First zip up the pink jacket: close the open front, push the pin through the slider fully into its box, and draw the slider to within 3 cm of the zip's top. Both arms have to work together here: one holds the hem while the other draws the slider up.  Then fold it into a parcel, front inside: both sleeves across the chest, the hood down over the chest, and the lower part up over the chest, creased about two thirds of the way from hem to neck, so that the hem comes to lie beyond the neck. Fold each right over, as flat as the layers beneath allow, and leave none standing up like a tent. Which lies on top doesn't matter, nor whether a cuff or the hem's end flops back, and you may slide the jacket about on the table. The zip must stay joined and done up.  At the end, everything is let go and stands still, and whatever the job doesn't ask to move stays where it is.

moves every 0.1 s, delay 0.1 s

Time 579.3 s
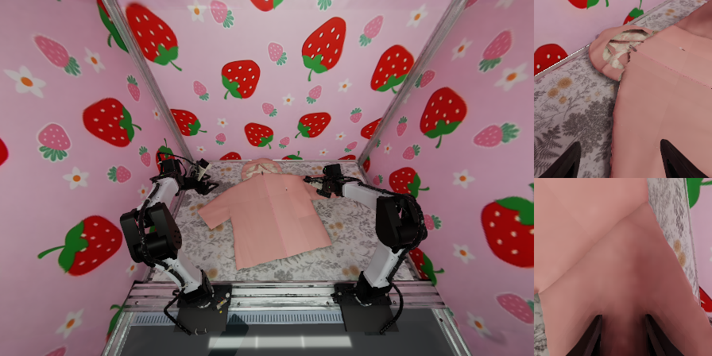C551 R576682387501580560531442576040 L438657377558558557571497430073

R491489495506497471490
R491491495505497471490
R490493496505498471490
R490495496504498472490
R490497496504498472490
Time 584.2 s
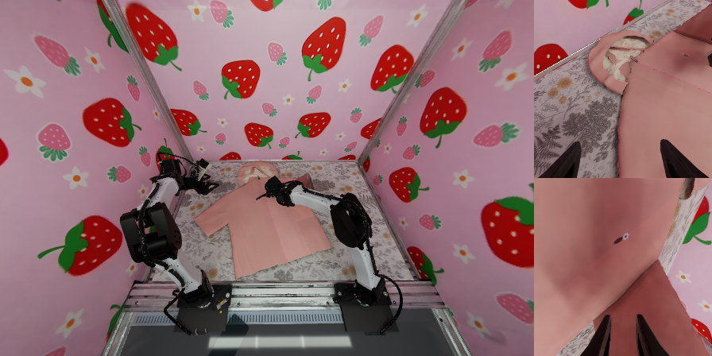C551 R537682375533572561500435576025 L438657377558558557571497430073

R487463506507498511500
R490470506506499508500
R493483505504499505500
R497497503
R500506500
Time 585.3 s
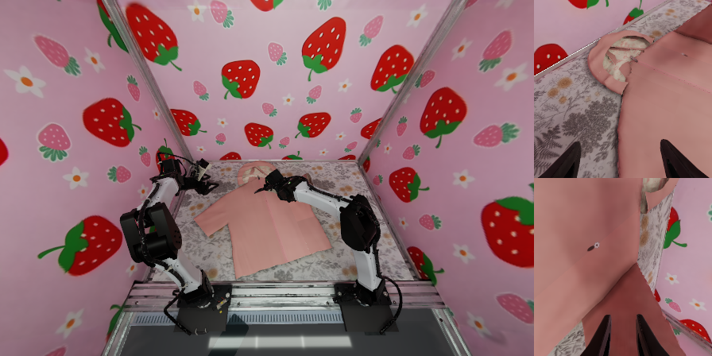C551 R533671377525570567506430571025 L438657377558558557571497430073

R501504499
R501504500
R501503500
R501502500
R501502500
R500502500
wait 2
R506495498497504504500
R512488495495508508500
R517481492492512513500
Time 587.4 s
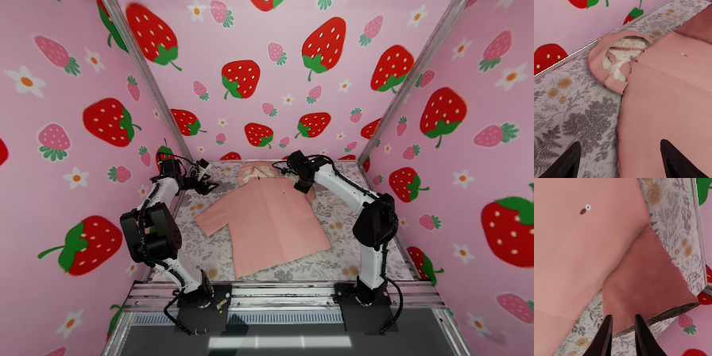C551 R553661373515591538553460575022 L438657377558558557571497430073

R530482490491513519500
R528479491492513520500
R527476492493513520500
R523480496493514521500
R519486499492514521500
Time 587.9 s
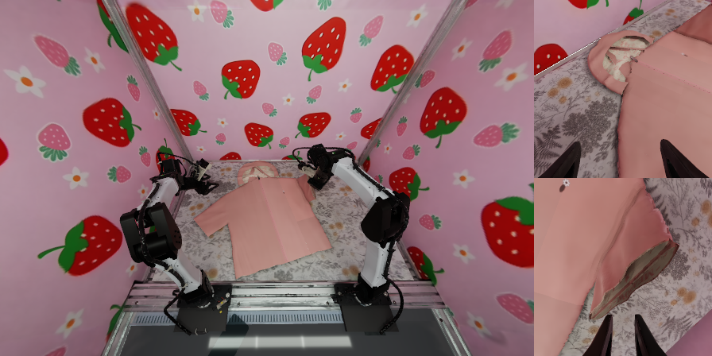C551 R567661373502597524573482566022 L438657377558558557571497430073

R516492502491514521500
R514500504490514521500
R514509504487514521500
R514513503486514521500
R504515503487514520500
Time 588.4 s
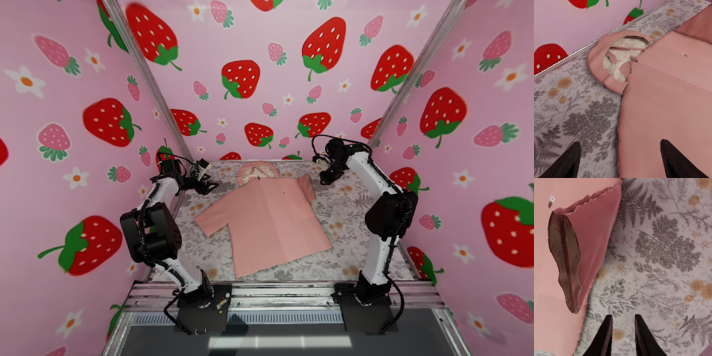C551 R577663378485598515586505552022 L438657377558558557571497430074

R494515503488513520500
R487516504489513520500
R484517505489513521500
R478511502492510516500
R472503500496507512500
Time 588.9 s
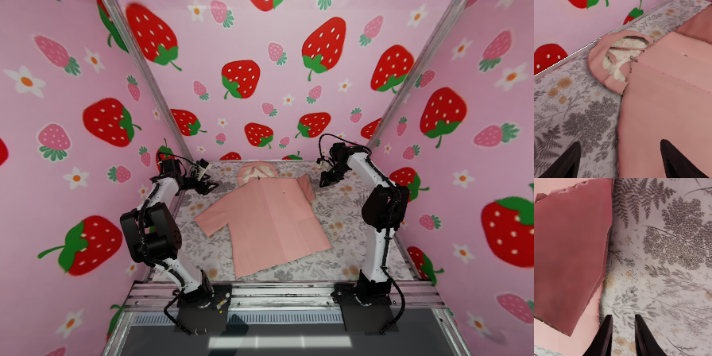C551 R574672379471595506589525537022 L438657377558558557571497430074

R467498497498505508500
R463498494498503507500
R456496489498502506500
R453493487499502505500
R457491487500503505500
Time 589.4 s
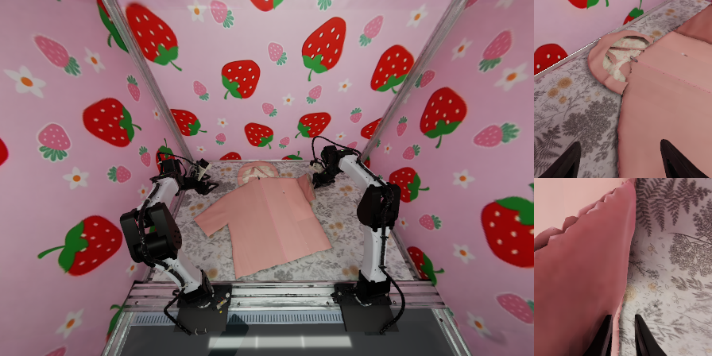C551 R560676377469595504589528536022 L438657377558558557571497430074

R458490487502503502500
R459489488505503498500
R467487492506503497500
R469493493507504495500
R472500494507504494500
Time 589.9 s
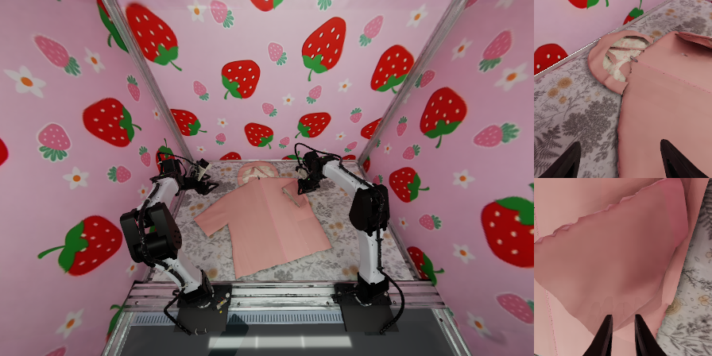C551 R545679372473596505590524538022 L438657377558558557571497430074

R481499496506505495500
R485499498506504495500
R490500501506504495500
R492505501506504494500
R490508499505503493500
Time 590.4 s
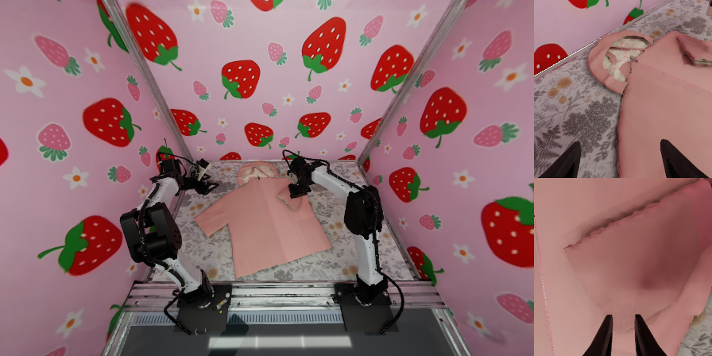C551 R537684370482598511592512538022 L438657377558558557571497430074

R497490490504503496500
R505472482502503498500
R516473471500504498509
R521471465500504498509
R521478461499504498507
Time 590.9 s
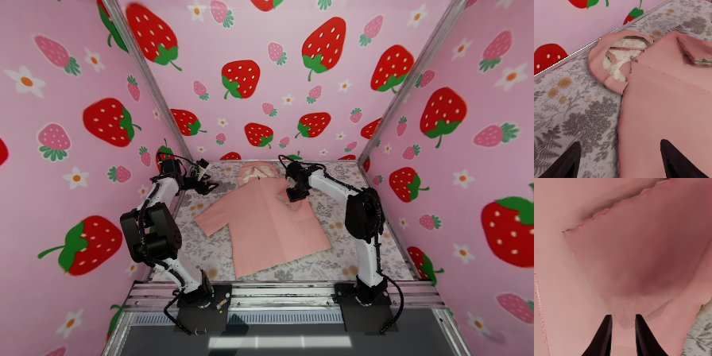C551 R539682362488599511593508537028 L438657377558558557571497430074

R520488460498503498513
R520494459497504498513
R519495461497504498508
R518492463498504498513
R517491464499504498513
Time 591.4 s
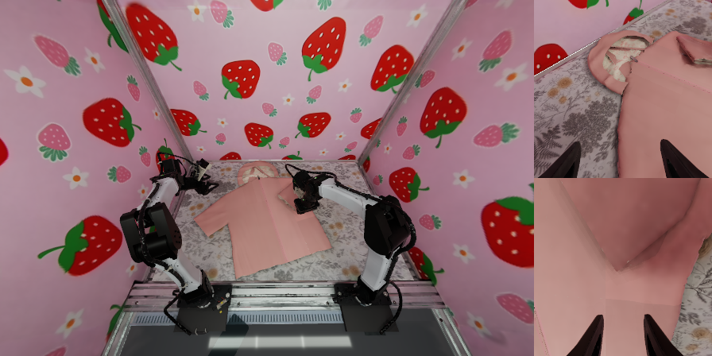C551 R549683344494600505594504534047 L438657377558558557571497430074

R518493463499504498508
R519494462498504498513
R519495462498504498513
R518496465498504498508
R513495474498503499500
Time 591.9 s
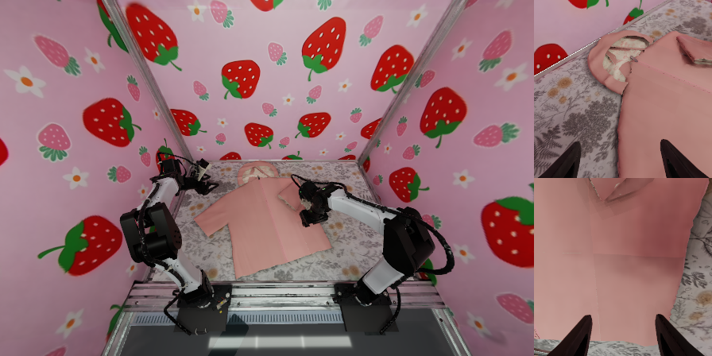C551 R555683330497600502595502532060 L438657377558558557571497430074

R511495478499503499513
R510496479498503498513
R511497477498502498508
R510496481498502498500
R510496483498502499500
